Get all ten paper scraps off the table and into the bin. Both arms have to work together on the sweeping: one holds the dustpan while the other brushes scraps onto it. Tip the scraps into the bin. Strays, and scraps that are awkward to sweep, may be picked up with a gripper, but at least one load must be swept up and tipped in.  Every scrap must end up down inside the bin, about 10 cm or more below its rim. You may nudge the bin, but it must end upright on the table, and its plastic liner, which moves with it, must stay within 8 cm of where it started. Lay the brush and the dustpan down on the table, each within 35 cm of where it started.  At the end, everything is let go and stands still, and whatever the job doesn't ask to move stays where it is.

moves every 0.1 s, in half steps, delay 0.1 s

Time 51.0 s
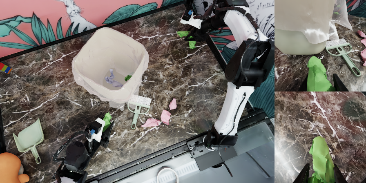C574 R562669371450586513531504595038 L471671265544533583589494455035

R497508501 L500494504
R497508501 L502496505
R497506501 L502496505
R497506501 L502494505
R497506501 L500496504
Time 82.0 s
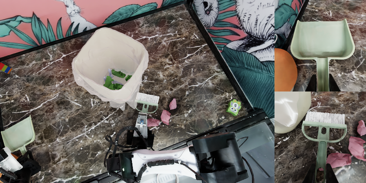C574 R505672263506570571600500491018 L392669234458566563581497558018

R497496501
L496498499
hold
hold
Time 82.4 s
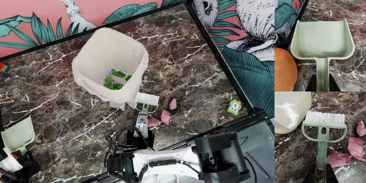C574 R505672263506570571600501491018 L392669234458566562581496559018

hold
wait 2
R521494506498484495490 L524502505498514499490
R543488510494470489490 L547504512497528501490
R559480514488458487490 L569506516497542501490
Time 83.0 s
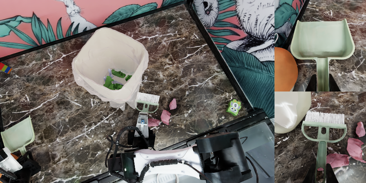C574 R510672264505571571600496496018 L393668233458566563582497557018

R551474513485452488490 L584510522498552499490
R546478514484448487490 L593516521495554496490
R547484512481448484490 L597522521493556495490
R549488511479448483490 L600522520493556495490
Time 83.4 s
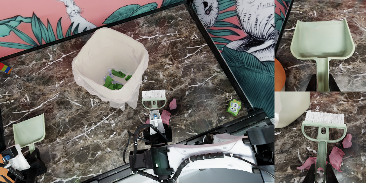C574 R523665267492575566597490523018 L405668237474566570594500534018

R547488506477446482490 L599522517495556496490
R548488504475444482490 L597520514495554496490
R549488502476442480490 L596522512495554496490
R551488501476442480490 L596522512494554493490
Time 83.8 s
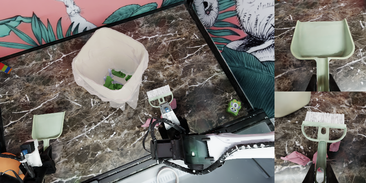C574 R534660271483581556588487546018 L417668240491567574600503509018

R555492498475440475490 L595524509494554493490
R557492497475438475490 L597522510494554493490
R556492494475434475490 L595522509493554495490
R553490491475430477490 L597522510493554495490
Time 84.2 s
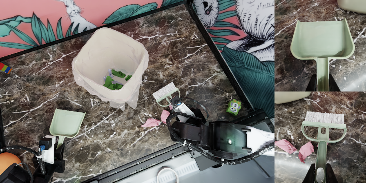C574 R545656274481587546577484562018 L429669242509568572599503485018

R547488488474428479490 L595520509493552495490
R541480488472424483490 L591518510493552497490
R532468489474420490490 L584514511496550500490
R526460493475416497490 L577512513497548501490
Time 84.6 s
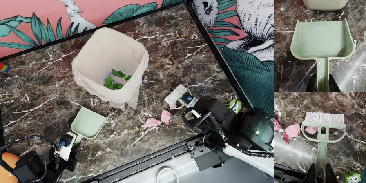C574 R562654275487595529559484579018 L446672243533572561589498455018

R522460494478412500490 L570506514501546503490
R520464499478412500490 L563504514503542503490
R520466504480412503490 L562504511503540503490
R516470513483414504490 L559504508503540503490
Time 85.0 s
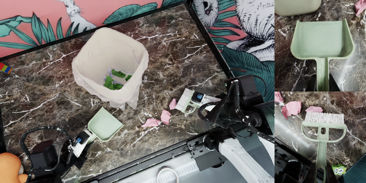C574 R572650276490599509532494594018 L456674244546573550577496436018

R515474523487418506490 L558506505501538503490
R508484533491422507490 L556506505504538501490
R505490543493426506490 L557506503504538501490
R499500553496432505490 L558508501502538501490
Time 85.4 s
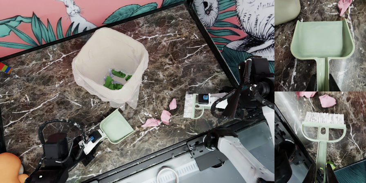C574 R576648279492600497502503600018 L464675245553574541565496424018

R496508561497436501490 L560506500503540499490
R492514565500444500490 L543504500503530499490
R489514567504452501490 L527502498503520497490
R487514561506460502490 L515500495501512496490
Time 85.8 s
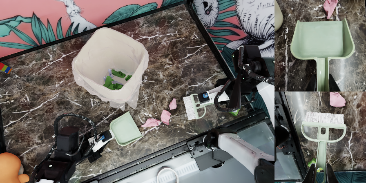C574 R577651287498599488471511595018 L469675246557575534554497416018

R486510552507470505490 L514502492501510496490
R484508545507476505490 L513502490500510496490
R486506542506482507490 L513504490500510496490
R485506539504484506490 L510504491497506497490
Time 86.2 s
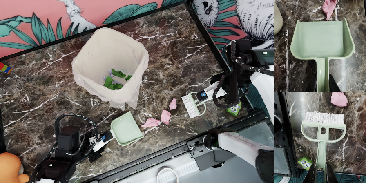C574 R577653291501599488461512591018 L470675246558574534552498415018

R485508539504484506490 L507504492
R484506537504484506490 L505502493
R484506537504486506490 L501502496
R485504533503488508490 L500502496
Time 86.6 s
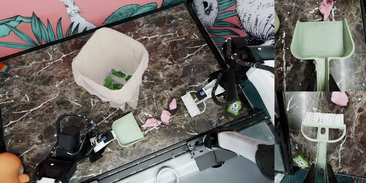C574 R576654294503599487455513588018 L471675245559574532551497414018

R485502528503492508490 L500502496
R487502523503496508490 L499502497
R486500520503498508490 L499502497
R486500518503498510490 L499504497
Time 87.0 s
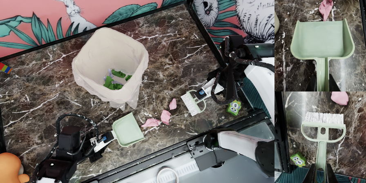C574 R576655295504599488452513587018 L471675245559574532551497414018

R485500518503498510490 L499502497
R485500518503500510490 L499502497
R485500516503500510490 L499502497
R487500510503500510490 L499502497
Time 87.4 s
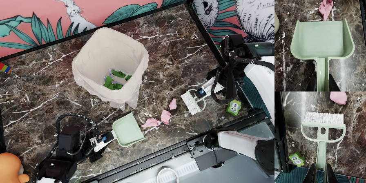C574 R576655297503599488452512587018 L471675245559574532551497414018

R490500505502500507490 L499502497
R493500502 L499502497
hold
hold
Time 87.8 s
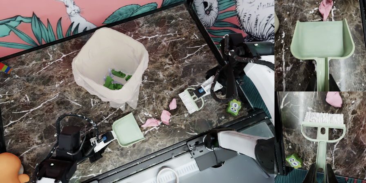C574 R574655297500599489451509587018 L471675245559574532551496414018

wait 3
R503508499500502500490 L501508498499500502490
R503518499501504503490 L502516494499500504490
R497526497 L503522493498500506490
R491532490 L502528494497500507490
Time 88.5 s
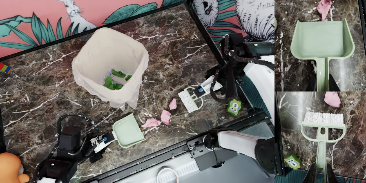C574 R574656298499599490451508587018 L472676243560575530549495413018

R477528482 L497522501499498508490
R462522477 L496516505502496507490
R442514467 L495510507502496505490
R434506461502508501490 L495508507502496505490
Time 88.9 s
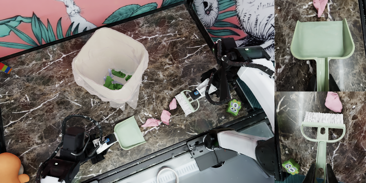C574 R569660295499599489449509585018 L472679243558576528548495413018

R427504456502510501490 L494506509502496505490
R426504454499514502490 L495506507501496503490
R426506454499514502490 L495506507
R426504454499516502490 L495504507
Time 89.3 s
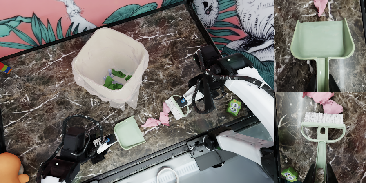C574 R556660289499600490447508584018 L472679243557577529549496413018

R426504454500516500490 L496504505
R425504456500516500490 L497502503
R426504458500516500490
R425504462498518499490
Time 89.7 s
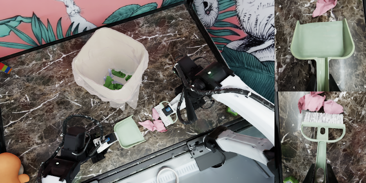C574 R544660282500600491446508584018 L472679244557577530550497413018

R423502466499518502490
R420498469501516503490
R422496469500516504490
R423494472500514504490
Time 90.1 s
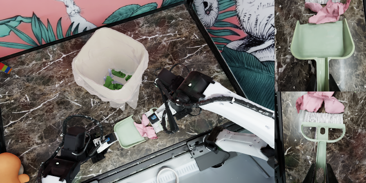C574 R531660274501599490448509585018 L472679244557577530550497413018

R428494474501514503490
R433492474501512503490
R437492475501512503490
R440492477500512504490
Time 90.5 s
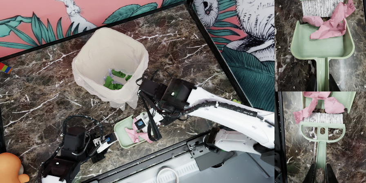C574 R521659270501600490449509585018 L472679244557577530550497413018

R460494487500510504490
R476496495501510503490
R499490504501508503490
R510484508501506503490
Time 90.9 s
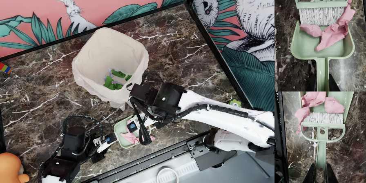C574 R517659269501600490451509587018 L472679244557577530550497413018

R530470516
R547454523
R557446520 L500486496503500497490
R558444512 L501472492506500491490
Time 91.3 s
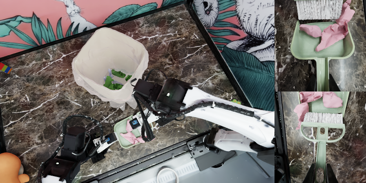C574 R522655272500600491454508588018 L472679244557577530550497413018

R555454498 L501456487507500488490
R550460492 L503446488507500483490
R547464488 L505446483505502481490
R547464488 L507446483504504480490
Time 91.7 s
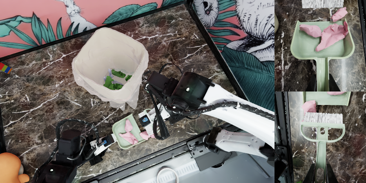C574 R529649272499600491453508588018 L471673242560572534551498414018

R547464488 L508452486505504483490
R546464488 L510458491504506484490
R534472490 L510466495504506489490
R531476491 L508472501506506491490
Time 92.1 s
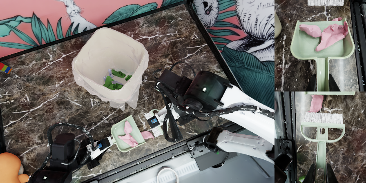C574 R535644270499600491453508588018 L471670240564569534551494414018

R528480494 L507474505507506494490
R526480493 L506474507509504495490
R524480494 L506474507508504497490
R517484494 L506474507508504497490
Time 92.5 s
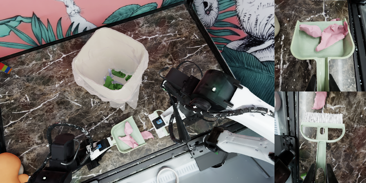C574 R538642270500600491453508588018 L471669240565568534551494414018

R517486494 L505478509506504496490
R519486495 L504484506505504498490
R521484495 L501494503
R517484496
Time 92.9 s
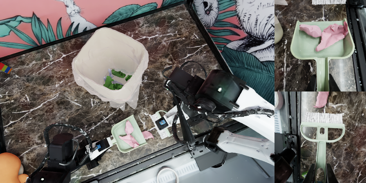C574 R540641269500600490453508588018 L472667240567566535549496413018

R510488495
R508492497
R505494498
R504494500
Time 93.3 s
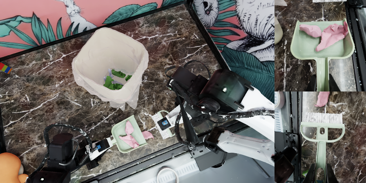C574 R541640269500600490452508587018 L472667240567566535549496413018

R504494500
R504494500
R503496499
hold
hold
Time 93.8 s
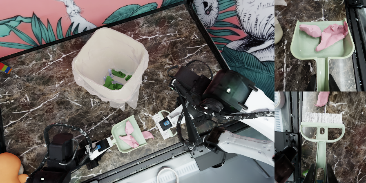C574 R542639269499600491452507588018 L472667240567566534549496413018

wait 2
R506528490499508504490 L482506486498508506490
R512554479499518508490 L464514471496518509490
R518578471496524509490 L459526462493526512490
R513584473497530514490 L467538453493532512490
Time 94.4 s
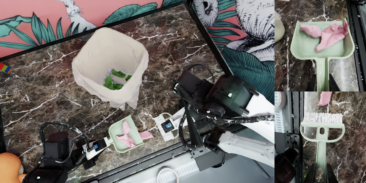C574 R546645265497599489456508589018 L466668240564569533548497412018

R500578483499528514490 L484546453494532510490
R494574487500526515490 L494548461494528509490
R486560497502520511490 L503546471494520509490
R482552502501514509490 L503546475493512508490
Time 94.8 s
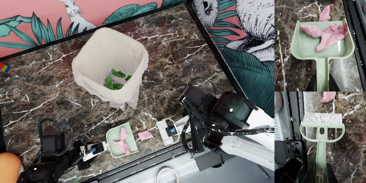C574 R548657261491599489466507594018 L464673237564573523536497407018

R467540502502510507490 L502546477494506510490
R456534498500506504490 L502548479493504512490
R441526492501506503490 L499540480492502510490
R433520489501508503490 L498532482493500508490
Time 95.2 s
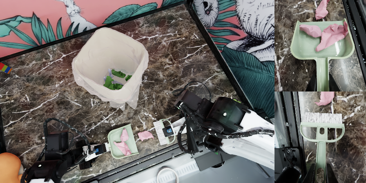C574 R544661260489599490466506594018 L464677237563575522533499406018

R427514489501508503490 L497526481491498505490
R421508493503510503490 L498524478491498505490
R419500494504512506490 L499524476490498505490
R419498494506512507490 L499522476490498505490
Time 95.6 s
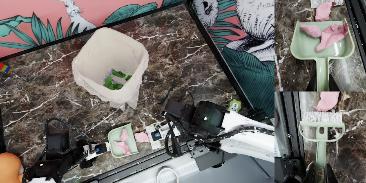C574 R534663256491599487465509593018 L464678237562575522534500406018

R422496495507510505490 L499516480492498503490
R424496496507510505490 L500510489
R428496498507510505490 L500504494
R433496495507508505490 L500502496
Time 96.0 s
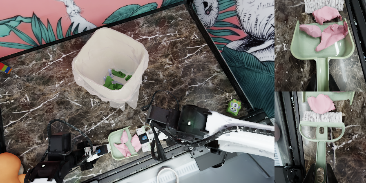C574 R524662254491599487467509594018 L464680235561577520534498406018

R443496497507508505490
R449498499507508505490
R464500503507506505490
R474502505507506503490
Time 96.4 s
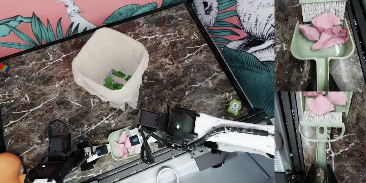C574 R518661252490599487468509594018 L464680235561577520534498406018

R499490513507504503490
R519476518507504503490
R541460522507504503490 L500494500499498497490
R553450525507502505490 L500488500500496494490
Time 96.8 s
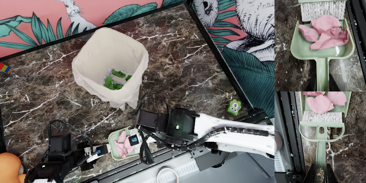C574 R520659253490599488470508595018 L464680235561577520534498406018

R544460519506500502490 L500486500500496494490
R548460519 L504458506505488481490
R553458519 L506430513511480468490
R544464515 L509430514511482466490
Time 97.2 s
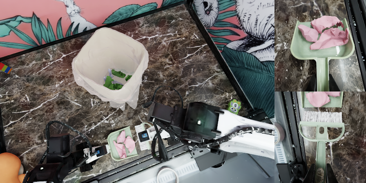C574 R528651257488599489471507595018 L463677235562574525539499408018

R532474506 L515440510508488469490
R519490501 L519456507504494474490
R513496501 L513458510505494476490
R506494502 L513460511506494479490
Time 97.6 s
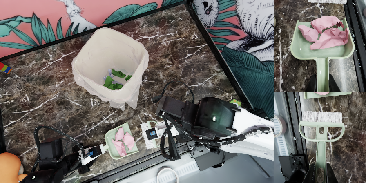C574 R532648258489599489470507595018 L464672235567568531545497411018

R501494503 L511466511507496483490
R499494504 L512472509506500485490
R497496503 L509476510505500487490
R495496502 L507478509504500489490
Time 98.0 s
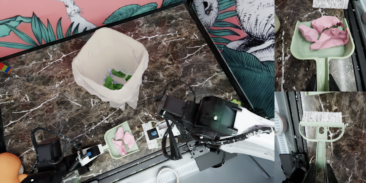C574 R533648258490599489470507595018 L464670235568566532546496411018

R495496502 L507480509504500489490
R495498502 L507480509504500489490
R495498502 L507482509504500491490
R495500502 L505484509504502495490
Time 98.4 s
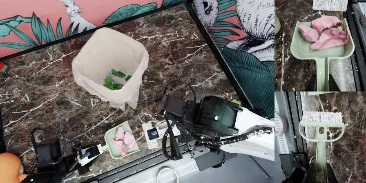C574 R533647258489599489470507595018 L465669235570563533546495411018

R495500502 L501488509
R497500503 L499490508
R497500503 L500494506
R497500503
